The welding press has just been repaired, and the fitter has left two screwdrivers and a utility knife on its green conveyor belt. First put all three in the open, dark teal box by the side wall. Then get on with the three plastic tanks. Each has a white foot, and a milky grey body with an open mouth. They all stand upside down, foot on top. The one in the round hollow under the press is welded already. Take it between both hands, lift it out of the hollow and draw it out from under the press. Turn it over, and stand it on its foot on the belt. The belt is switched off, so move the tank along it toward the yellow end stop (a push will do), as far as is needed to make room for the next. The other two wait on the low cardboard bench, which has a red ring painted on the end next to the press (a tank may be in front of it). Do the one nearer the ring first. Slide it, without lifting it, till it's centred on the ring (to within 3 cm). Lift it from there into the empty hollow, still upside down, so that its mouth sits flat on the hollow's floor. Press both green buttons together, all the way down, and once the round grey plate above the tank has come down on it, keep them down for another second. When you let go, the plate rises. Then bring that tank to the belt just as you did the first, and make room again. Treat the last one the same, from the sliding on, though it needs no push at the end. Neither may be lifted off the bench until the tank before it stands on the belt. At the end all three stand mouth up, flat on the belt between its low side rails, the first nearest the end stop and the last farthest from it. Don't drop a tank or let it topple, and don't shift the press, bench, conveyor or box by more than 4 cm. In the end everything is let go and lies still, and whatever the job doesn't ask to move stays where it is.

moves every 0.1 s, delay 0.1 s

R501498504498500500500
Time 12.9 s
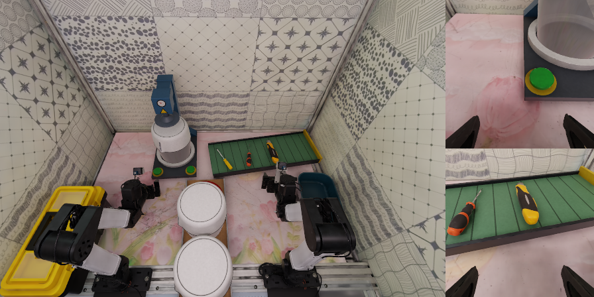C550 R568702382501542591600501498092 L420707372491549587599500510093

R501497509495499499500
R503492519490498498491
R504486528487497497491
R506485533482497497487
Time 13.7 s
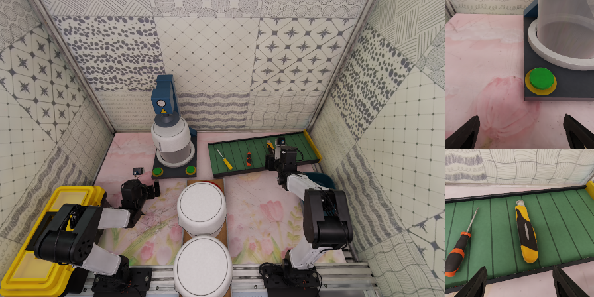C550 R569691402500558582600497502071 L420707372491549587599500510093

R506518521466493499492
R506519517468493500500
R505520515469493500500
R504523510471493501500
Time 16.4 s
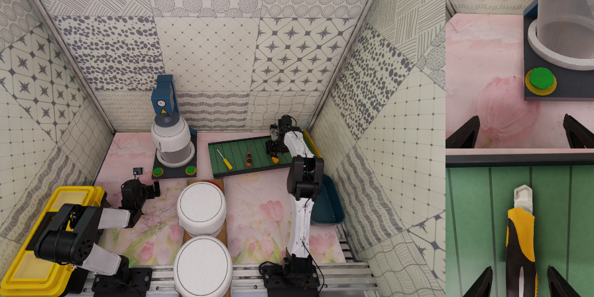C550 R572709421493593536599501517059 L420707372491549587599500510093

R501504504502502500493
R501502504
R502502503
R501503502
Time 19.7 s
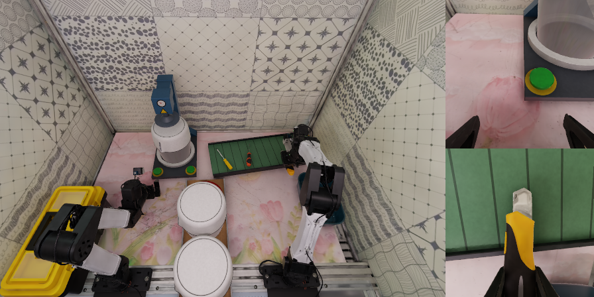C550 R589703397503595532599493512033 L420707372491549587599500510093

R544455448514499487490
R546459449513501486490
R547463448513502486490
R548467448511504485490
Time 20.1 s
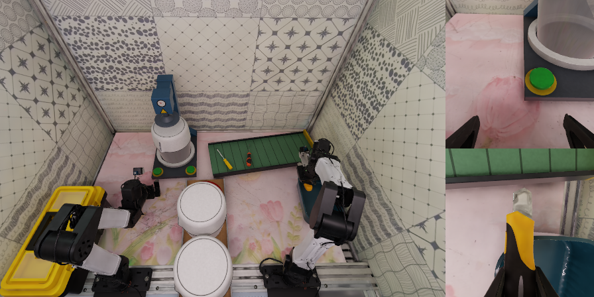C550 R603699375513593533598484507033 L420707372491549587599500510093

R547470447510504484490
R540484458509504486490
R533496468509503487490
R521512487509499490490
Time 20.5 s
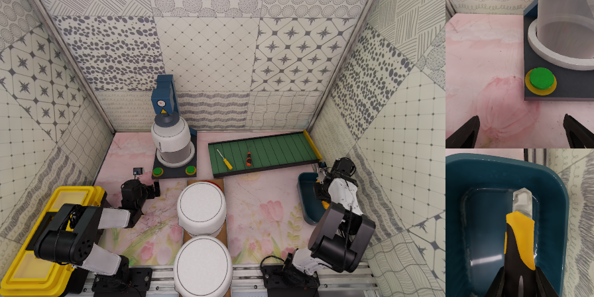C550 R617700354525591532597474497033 L420707372491549587599500510093

R514521501509496492490
R511516513511495492490
R512513519512495493490
R512507520512496493490
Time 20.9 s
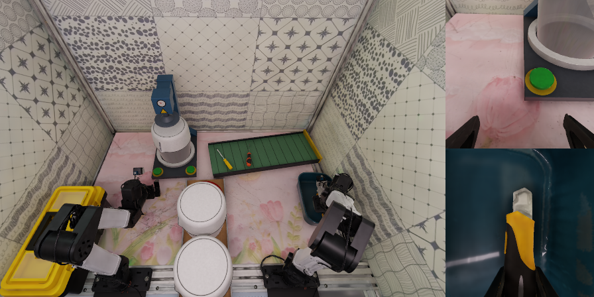C550 R619714348527592529596472498033 L420707372491549587599500510093

R512502520512497493490
R509496516510497495490
R504496510507497497490
R500496505504497499514
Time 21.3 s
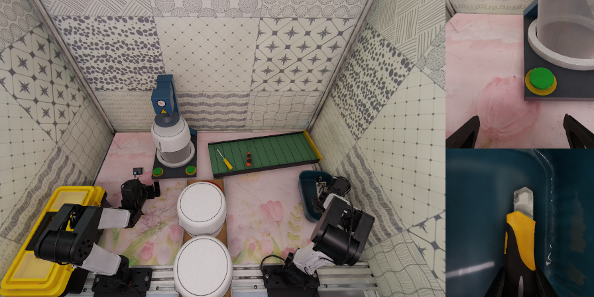C550 R622717352532588536594467497032 L420707372491549587599500510093

R499496504504498500513
R498496503504498501512
R495498502503497502500
R495498502502497502500
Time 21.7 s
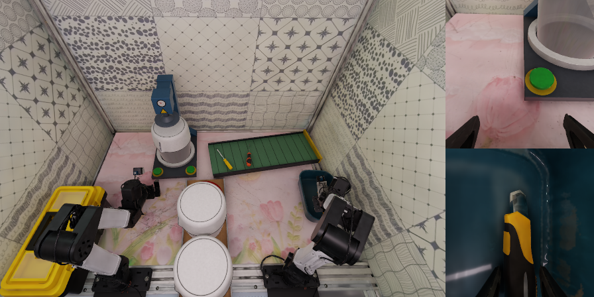C550 R623716353534586538594465496044 L420707372491549587599500510093

R495498502502497502500
R495498502502497502500
R495498501502497502500
R495498501502497502500
R495498502502497502500
R495498502502497502500
R495498501502497502500
R495498501502497502500
R495498501502497502500
R491485497502500504500
R487473492503503506500
R477451486503507509500
R472429485505510510500
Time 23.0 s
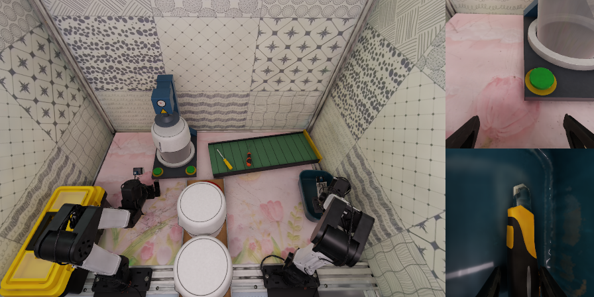C550 R621716350532588535594468495044 L420707372491549587599500510093

R459427507506506510500
R445440525505500512500
R433467538501495514500
R433482542499495514500
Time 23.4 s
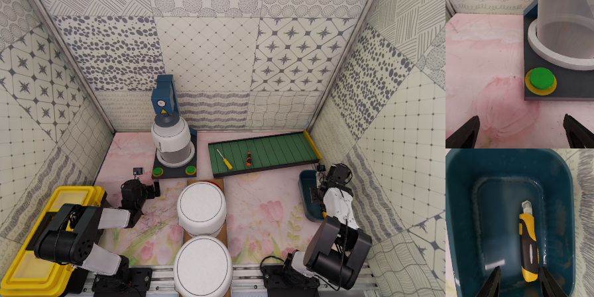C550 R610697354526589538596475492044 L420707372491549587599500510093

R437486547499497513505
R439483551500499512505
R441478554502502510505
R441477555502503509500
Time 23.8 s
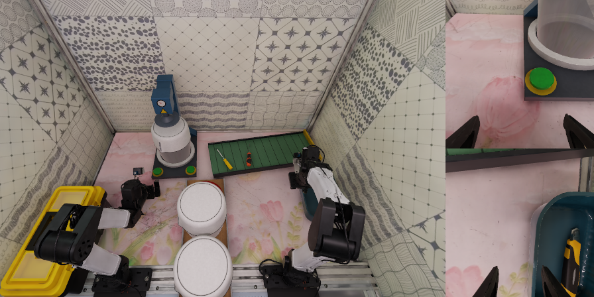C550 R588698370512594533599486502049 L420707372491549587599500510093

R440480553501505509500
R440483551500506509500
R439487548499507508500
R438490545498508507500
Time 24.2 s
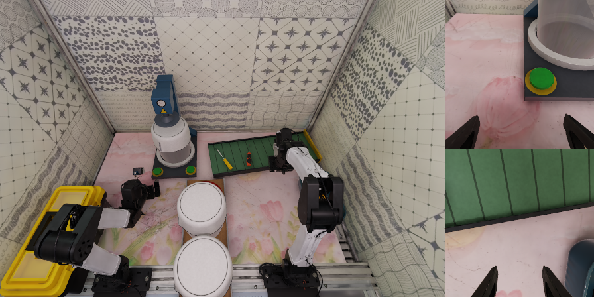C550 R568698388506595530600493502050 L420707372491549587599500510093

R439493541498509507500
R440496538497510506500
R452494527497510505500
R464492519498509504500
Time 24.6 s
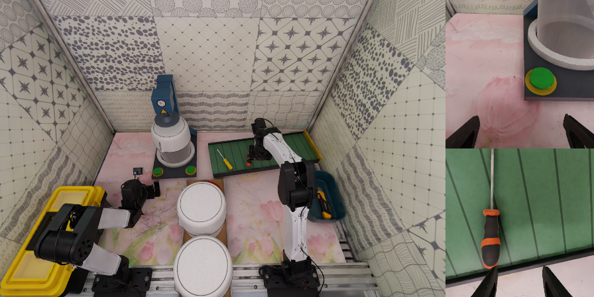C550 R547702404503597526600497497050 L420707372491549587599500510093

R482486504499507503500
R493481499500505502500
R498479497501503502500
R499478500503502502500
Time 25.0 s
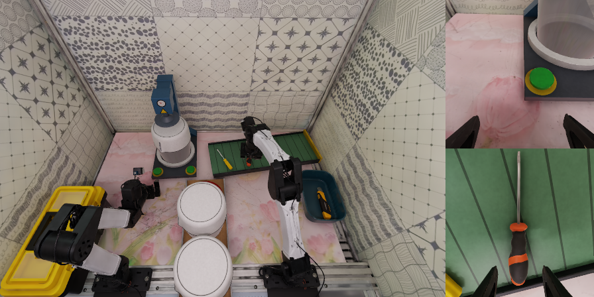C550 R541704407504598522600498491050 L420707372491549587599500510093

R499481501503501502500
R498481501503500502500
R498482502503500502500
R498483502503500502500
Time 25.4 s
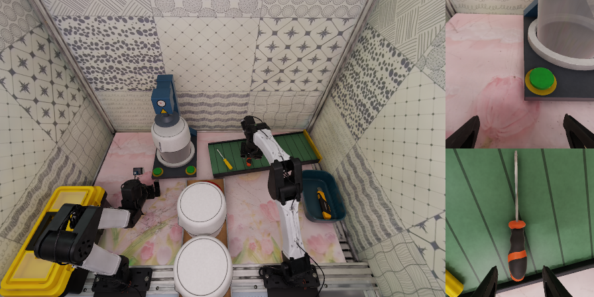C550 R541703406504598521600498490050 L420707372491549587599500510093

R498487501503500502500
R498490500
R498491500
R499492500
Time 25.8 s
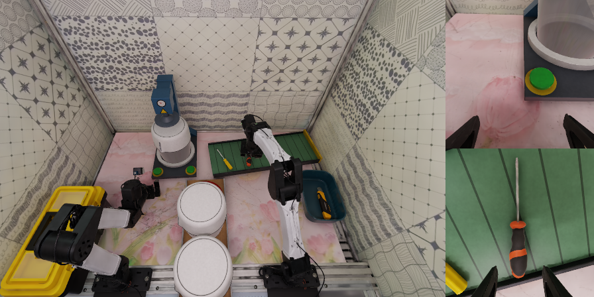C550 R540701407503597523599499490050 L420707372491549587599500510093

R499495500
hold
R500504500
R500504500
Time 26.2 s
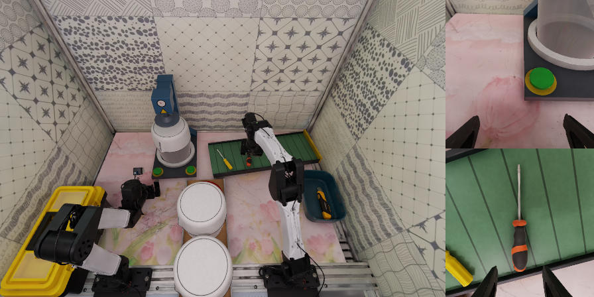C550 R540698407502597524600500490050 L420707372491549587599500510093

R500503500
R500502501
R500502501
hold
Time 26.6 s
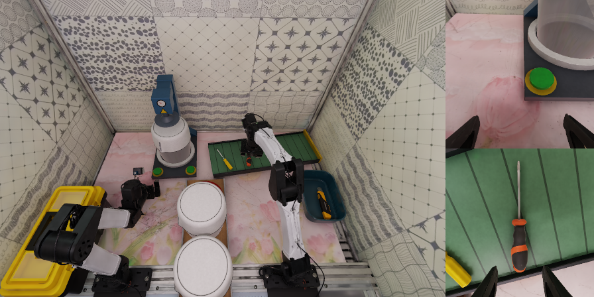C550 R540699407502597524600500490050 L420707372491549587599500510093

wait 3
R500510500
R501519499
R501525499
R500522501
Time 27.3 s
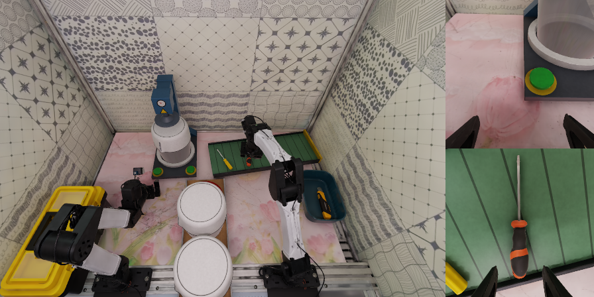C550 R540704406503597522600500490050 L420707372491549587599500510093

R499516505503500501500
R499516505503500501500
R499510504503500501491
R498503504502499500491
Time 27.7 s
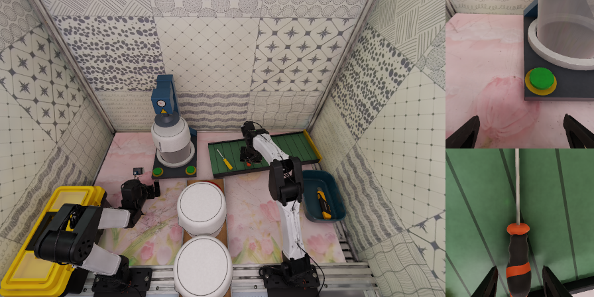C550 R540711405503598522600500490049 L420707372491549587599500510093

R498498504502499500494
R499497503
R500497503
R500497503
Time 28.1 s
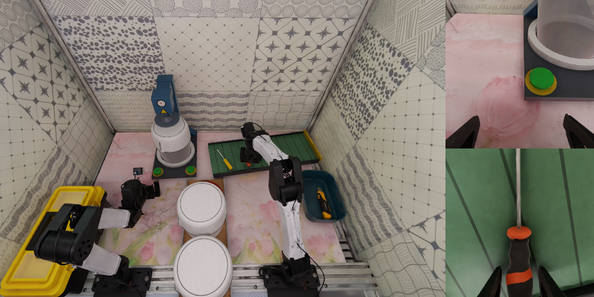C550 R540712406502597523600500490042 L420707372491549587599500510093

R500497502501500500460
R500498502501500500460
R500497502501500500477
R500498502501500500477
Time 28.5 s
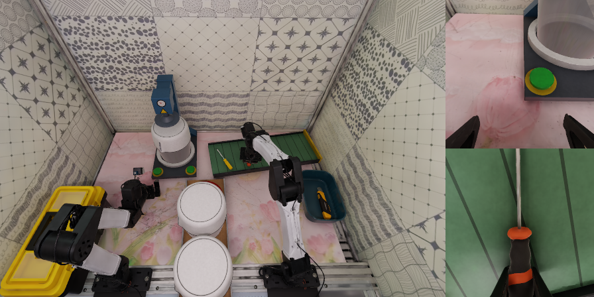C550 R540712406502597523600500490024 L420707372491549587599500510093

R500498502501500500477
R500498502
R500498501
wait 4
R502487494498497499490
R503475488496495499490
R516462480497490499490
R528453473499486500490
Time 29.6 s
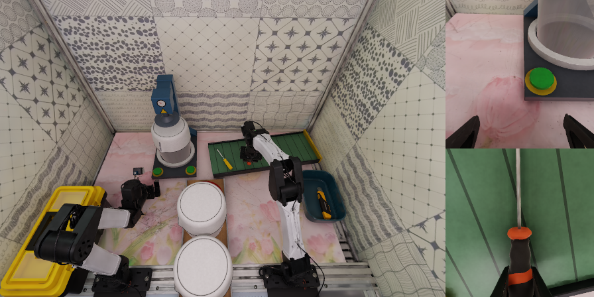C550 R540708406502597523600500493024 L420707372491549587599500510093

R545460460499485501490
R557472452498486500490
R560488446496487500490
R556496447495488501490
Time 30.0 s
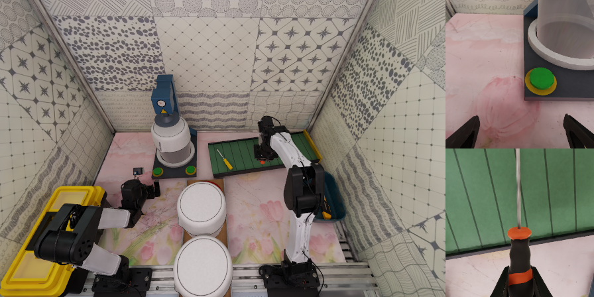C550 R556693395500597526600499503024 L420707372491549587599500510093

R553500447496489501490
R553500448497490502490
R553501447499492502490
R553502449500493502490
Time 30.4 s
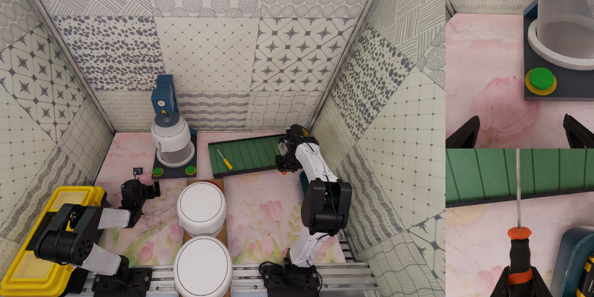C550 R577690378500597523600499508024 L420707372491549587599500510093

R552505449500495502490
R552507451501496502490
R553510455502500502490
R554512457504502501490
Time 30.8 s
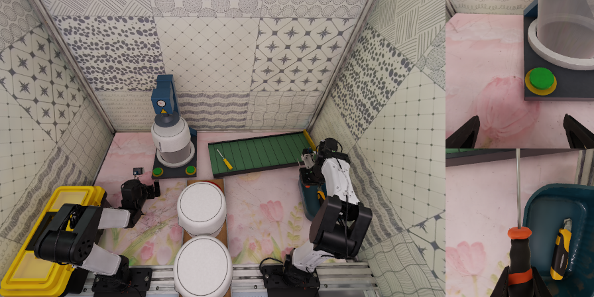C550 R598689362501597525600498505024 L420707372491549587599500510093

R545522470504503500490
R535532481505503500490
R516543493503500501490
R505550499502498502490
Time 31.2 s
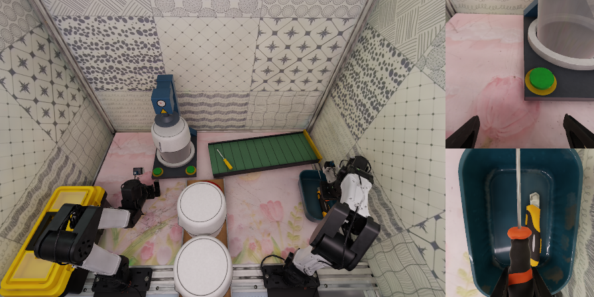C550 R614694351506596528600495496024 L420707372491549587599500510093

R498547501501498503490
R497545500500499505490
R494540497498499506490
R490538493496500508490
